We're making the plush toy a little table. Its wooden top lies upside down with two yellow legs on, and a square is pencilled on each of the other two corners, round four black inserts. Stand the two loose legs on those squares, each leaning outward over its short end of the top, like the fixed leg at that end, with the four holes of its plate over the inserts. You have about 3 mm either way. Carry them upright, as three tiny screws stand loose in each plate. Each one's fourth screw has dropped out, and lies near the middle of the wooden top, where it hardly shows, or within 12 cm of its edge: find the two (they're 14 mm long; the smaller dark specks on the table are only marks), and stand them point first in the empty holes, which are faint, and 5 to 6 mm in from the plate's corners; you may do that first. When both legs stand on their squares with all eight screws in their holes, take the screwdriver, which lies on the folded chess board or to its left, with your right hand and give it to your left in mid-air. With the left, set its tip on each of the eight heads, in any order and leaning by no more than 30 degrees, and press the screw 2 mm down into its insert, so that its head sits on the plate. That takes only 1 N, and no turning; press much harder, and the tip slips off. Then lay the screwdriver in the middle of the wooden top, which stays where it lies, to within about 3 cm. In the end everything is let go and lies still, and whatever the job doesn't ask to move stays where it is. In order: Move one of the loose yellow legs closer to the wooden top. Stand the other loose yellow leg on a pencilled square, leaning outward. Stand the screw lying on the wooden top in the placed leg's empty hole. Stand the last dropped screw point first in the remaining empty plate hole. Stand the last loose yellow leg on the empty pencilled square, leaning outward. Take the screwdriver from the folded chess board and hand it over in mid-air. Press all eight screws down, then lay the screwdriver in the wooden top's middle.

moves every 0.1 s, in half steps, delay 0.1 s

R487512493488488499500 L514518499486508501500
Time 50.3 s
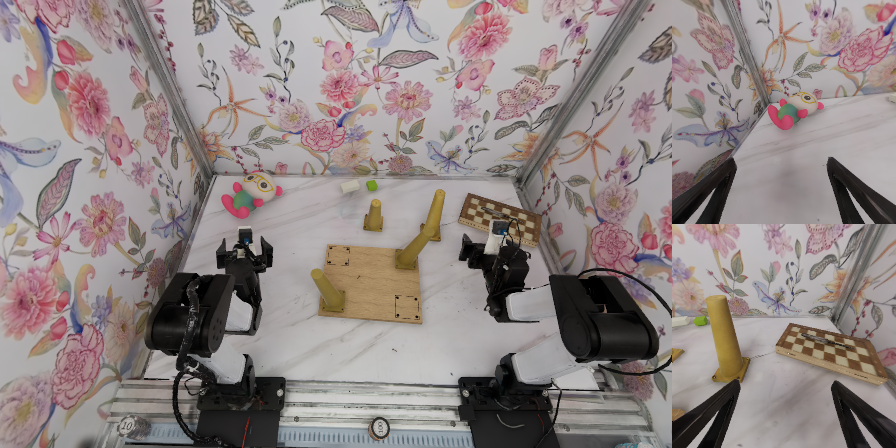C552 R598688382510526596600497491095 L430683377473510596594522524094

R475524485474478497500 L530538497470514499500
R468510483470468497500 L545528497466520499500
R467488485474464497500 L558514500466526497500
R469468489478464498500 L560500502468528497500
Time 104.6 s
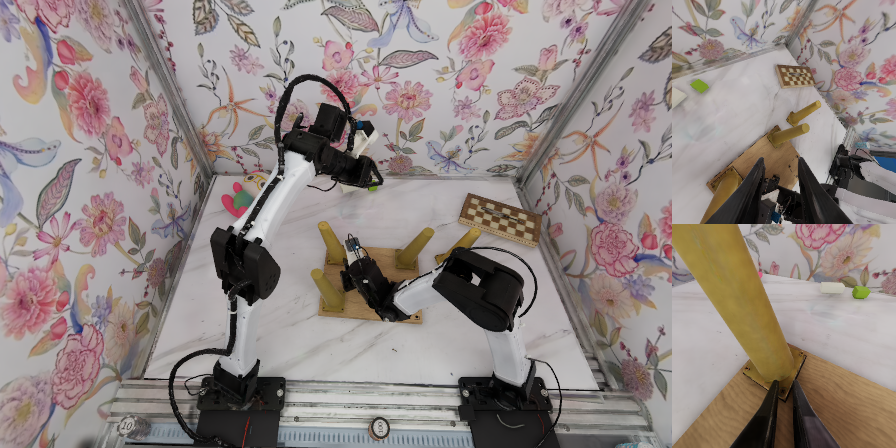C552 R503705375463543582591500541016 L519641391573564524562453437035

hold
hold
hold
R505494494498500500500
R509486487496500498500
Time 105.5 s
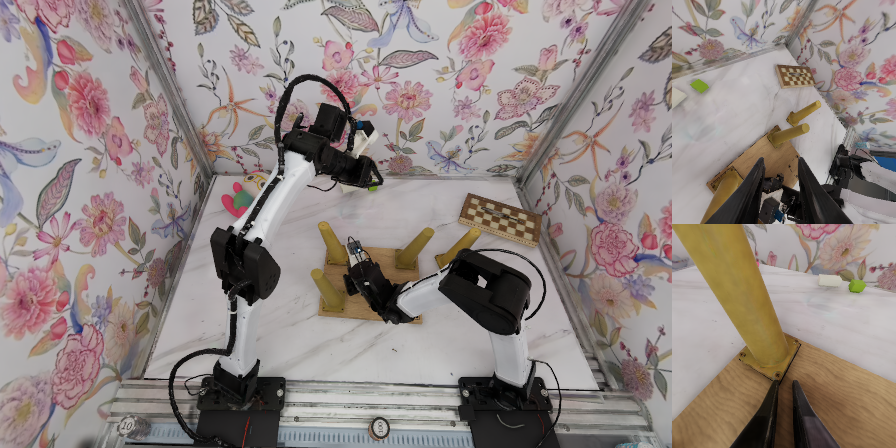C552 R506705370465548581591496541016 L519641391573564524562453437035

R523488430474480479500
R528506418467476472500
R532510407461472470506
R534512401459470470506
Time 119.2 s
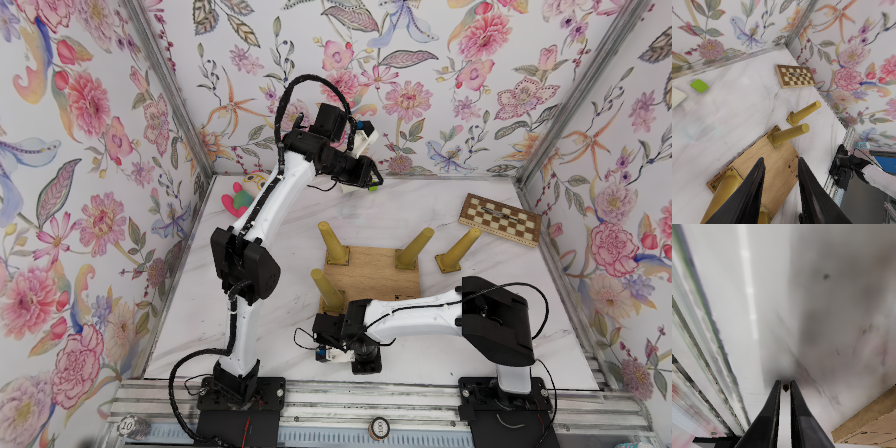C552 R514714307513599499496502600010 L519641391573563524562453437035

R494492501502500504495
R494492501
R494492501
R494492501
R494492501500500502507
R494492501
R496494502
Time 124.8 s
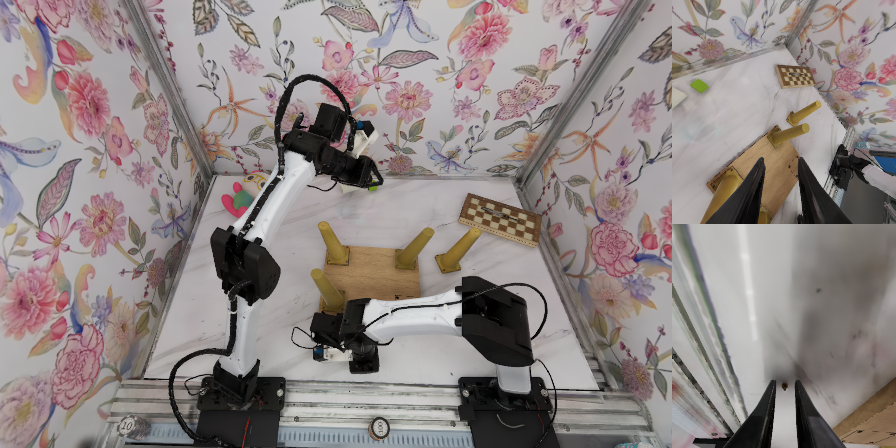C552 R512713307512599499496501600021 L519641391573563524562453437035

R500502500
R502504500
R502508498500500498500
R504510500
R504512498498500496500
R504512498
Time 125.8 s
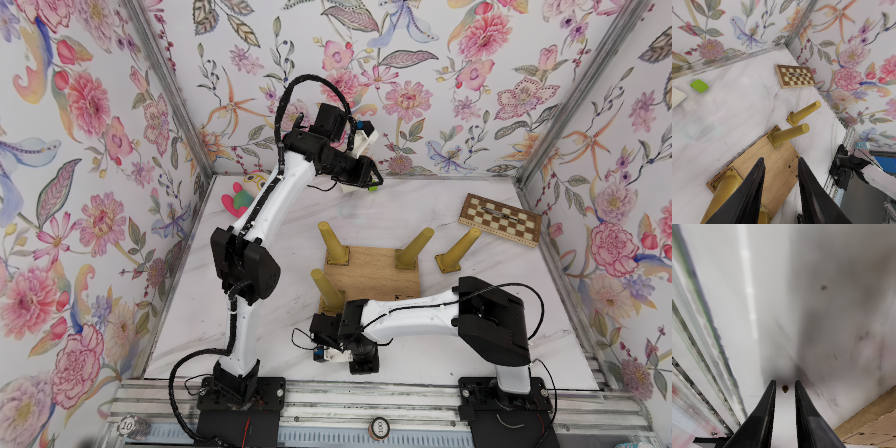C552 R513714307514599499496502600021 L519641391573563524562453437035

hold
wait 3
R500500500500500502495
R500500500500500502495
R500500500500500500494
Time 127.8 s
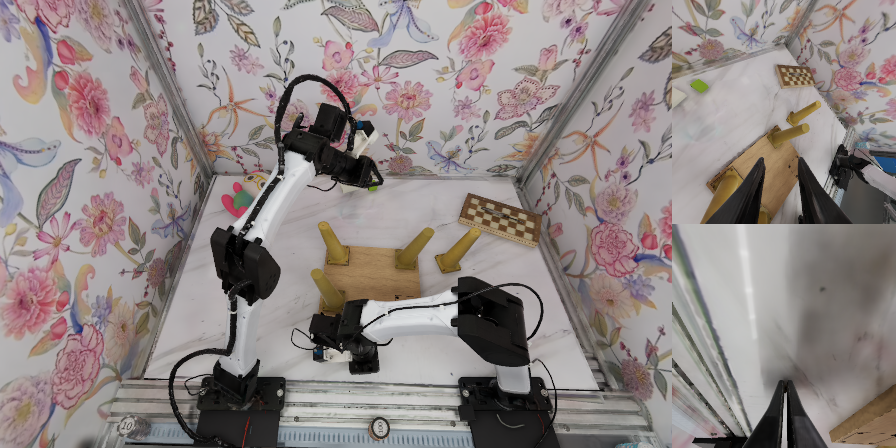C552 R512714307514599500495501600005 L519641391573563524562453437035

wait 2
R494484503501500508500
R483466504502500516500
R490454521505502527500
R498444538506504535500
R516442556508508539500
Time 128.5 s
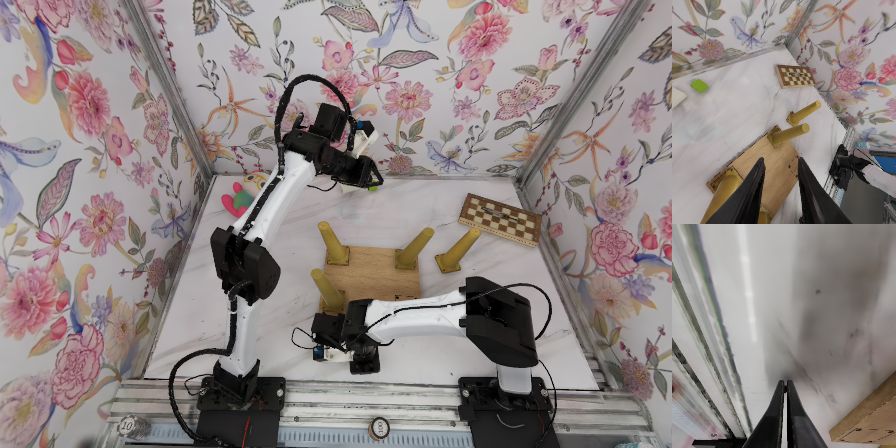C552 R512711307509600500496500600005 L519641391573563524562453437035

R527446571508510539500
R527456569508508537500
R529460565508504537500
R532462564510502537500
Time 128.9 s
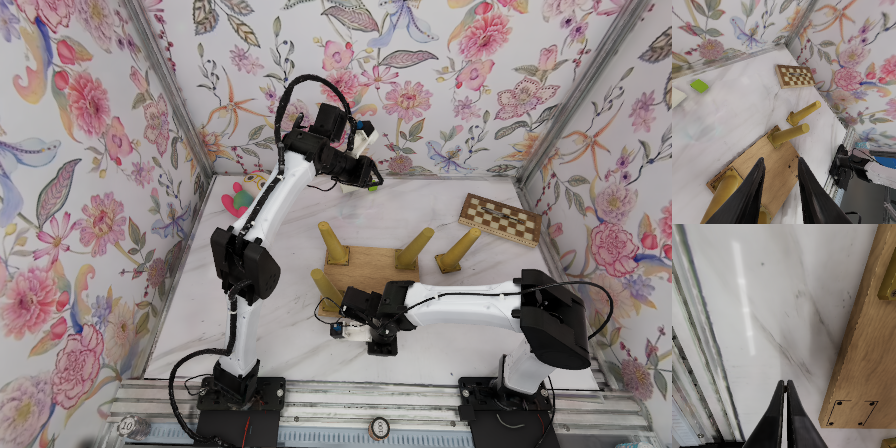C552 R520704317490599504504497600005 L519641391573563524562453437035

R532464562510502537500
R534464564510502539500
R535466566512502541500
R534468560512500537500
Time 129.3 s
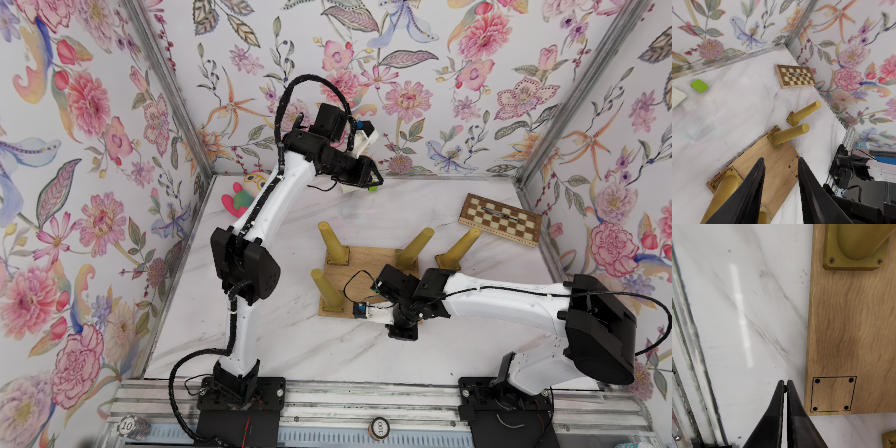C552 R530701326476597507512496599005 L519641391573563524562453437035

R536470560514500540500
R536470560514500542500
R534474556514500538500
R536474558518500538500
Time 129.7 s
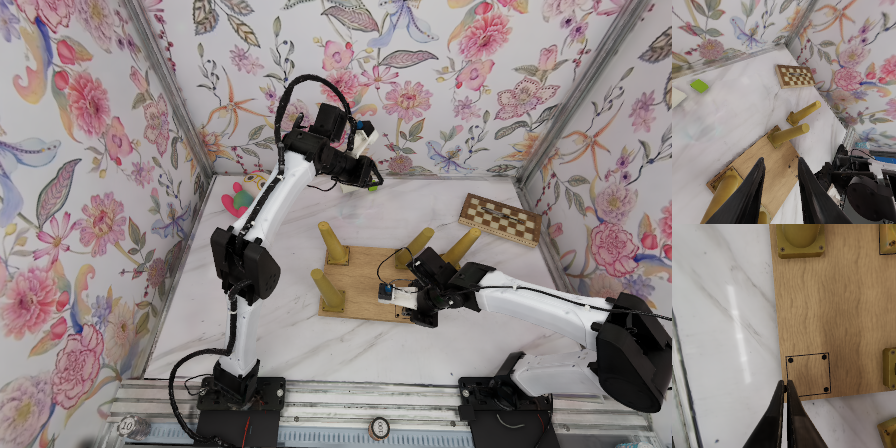C552 R539699333463592512519495598005 L519641391573563524562453437035

R538474558522500540500
R537476554520502538500
R539474554524502537500
R538472556528502539500
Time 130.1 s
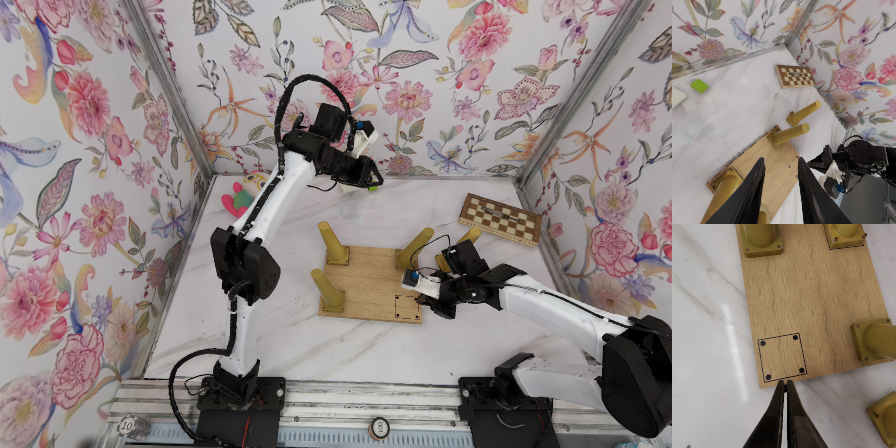C552 R549699341451585519527494596005 L519641391573563524562453437035

R537474552527500535500
R543472555531502535500
R544470557535502536500
R541476550531502531500
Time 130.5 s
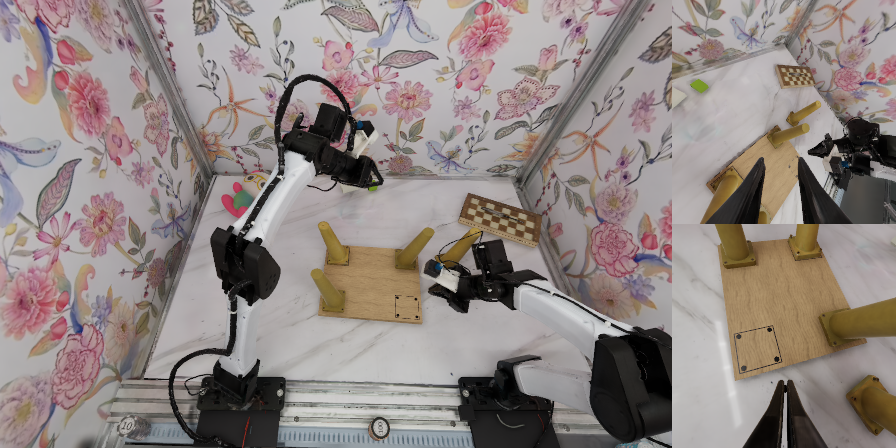C552 R559698348439573532538491592005 L519641391573563524562453437035

R547480551531504531500
R549482551531504531500
R547484547529504529500
R551484549529506529500
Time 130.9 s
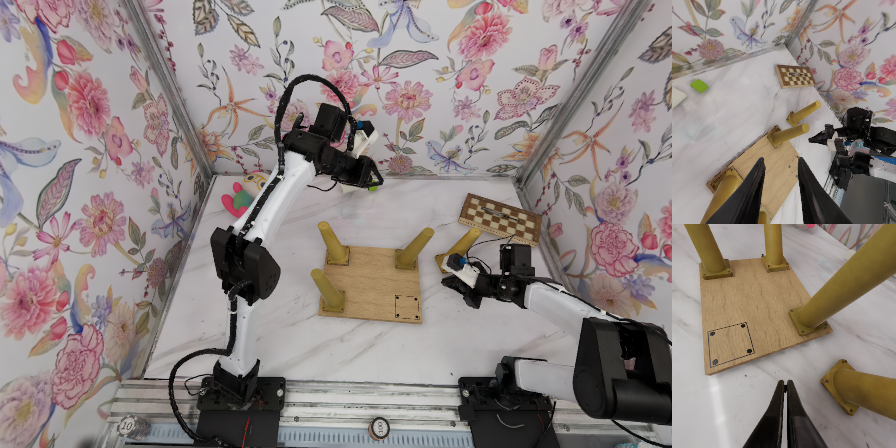C552 R568699354434562542546490588005 L519641391573563524562453437035

R555484552529508529500
R553486548527508527500
R552490546524510525500
R542490543520508522500
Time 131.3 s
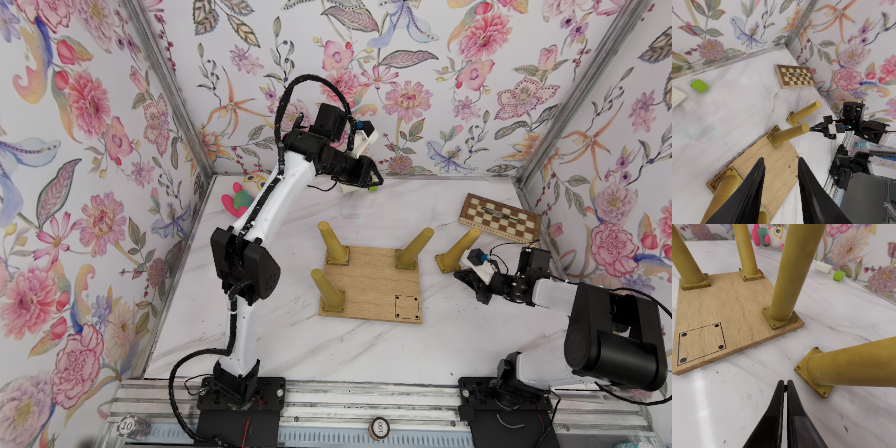C552 R578700360431550552556491583005 L519641391573563524562453437035

R542494539516508520500
R539494536514508520500
R529486531515506514500
R523484533513504511500
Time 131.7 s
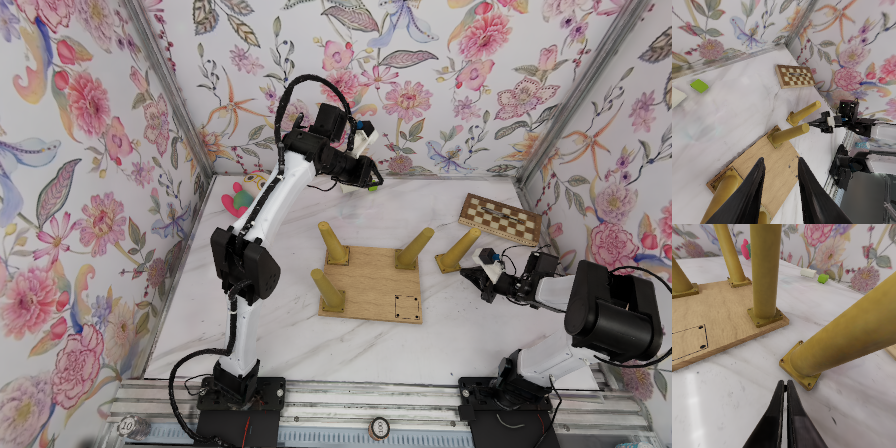C552 R583703364430543557561496579005 L519641391573563524562453437035

R521486530509502509500
R521492530507504509500
R523494529505504507500
R521494526505504507500
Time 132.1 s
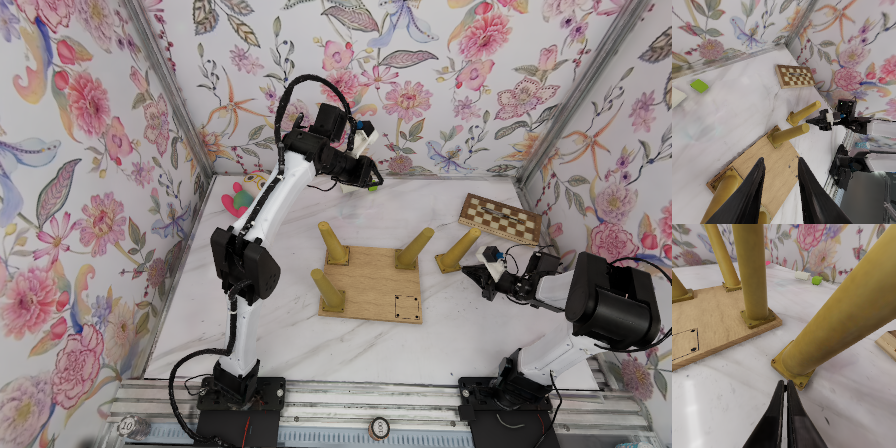C552 R585704366429540558563498578005 L519641391573563524562453437035

R521494526505504507500
R521494526505504507500
R518492522506502505500
R516488520508502503500
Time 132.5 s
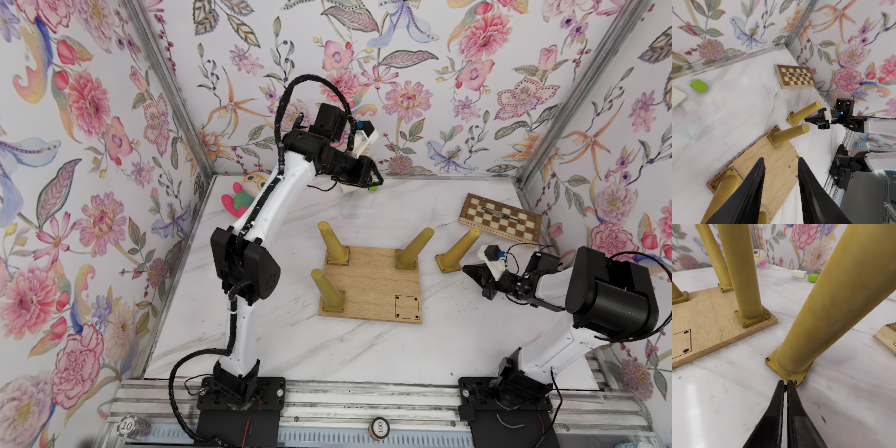C552 R586706368429539559565501576005 L519641391573563524562453437035

R512486517508500503500
R512486515508500503500
R511486513508500503500
R511488513508500503500
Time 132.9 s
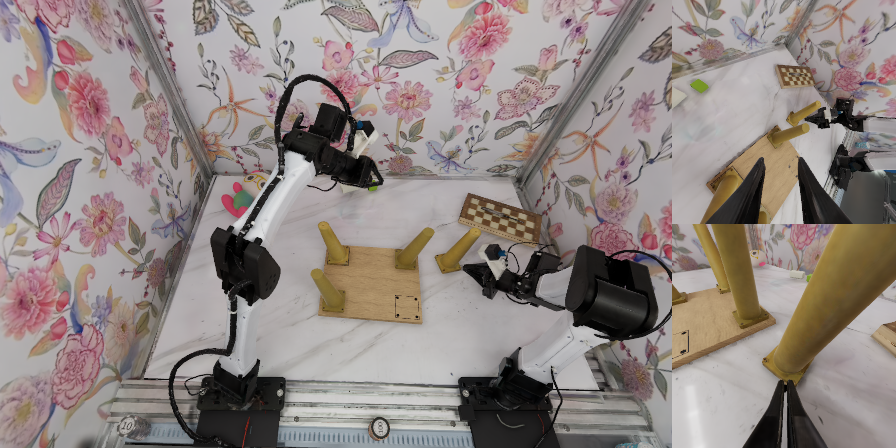C552 R587705368429538560565501576005 L519641391573563524562453437035

R509490511506500501500
R505492509
R502496504
hold
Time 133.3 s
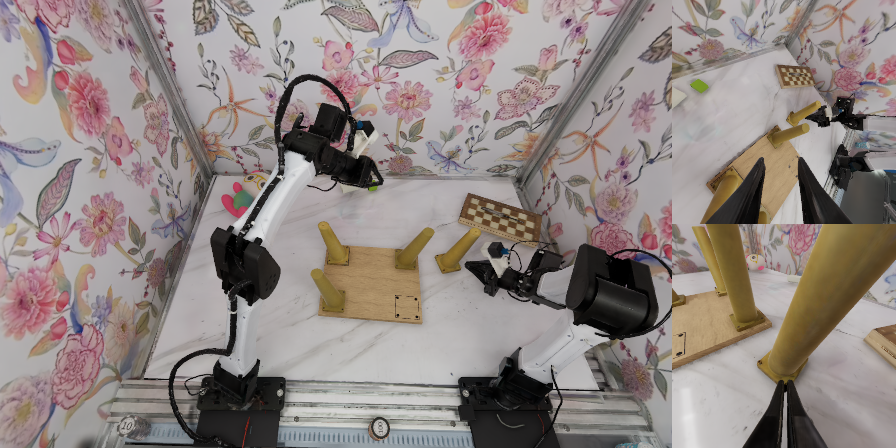C552 R588704370429536561565500576005 L519641391573563524562453437035

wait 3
R498506502498498502500
R493510507
R491514509496496502500
R489512511498494502500
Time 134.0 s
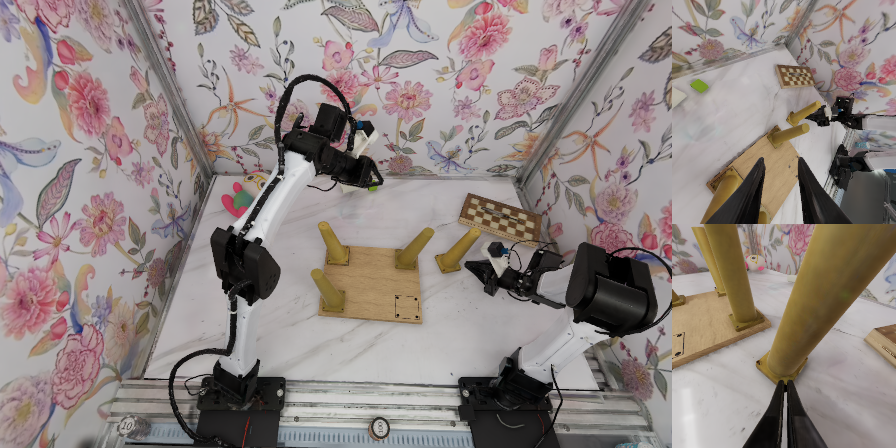C552 R588705371429536560565501576005 L519641391573563524562453437035

R491508511
R487508509498494500500
R485508507498494500500
R487508505498494500500
